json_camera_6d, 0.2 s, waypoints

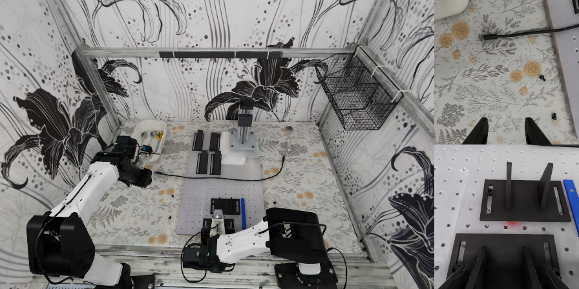R 5 318 818, 3 -16 99, 100 2 -3, 67. L -280 138 840, 11 36 93, 95 23 -21, 38. Camera 869, -2 -65 -76
{"right": {"position": [0.005, 0.318, 0.818], "rotation": [0.013, -0.987, -0.163, 0.999, 0.017, -0.029], "gripper": 0.067}, "left": {"position": [-0.280, 0.138, 0.840], "rotation": [0.286, -0.903, 0.319, 0.951, 0.229, -0.206], "gripper": 0.038}}

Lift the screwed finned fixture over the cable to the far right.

{"right": {"position": [0.005, 0.319, 0.819], "rotation": [0.005, -0.987, -0.162, 1.000, 0.010, -0.025], "gripper": 0.057}, "left": {"position": [-0.280, 0.138, 0.840], "rotation": [0.286, -0.904, 0.319, 0.952, 0.228, -0.206], "gripper": 0.038}}
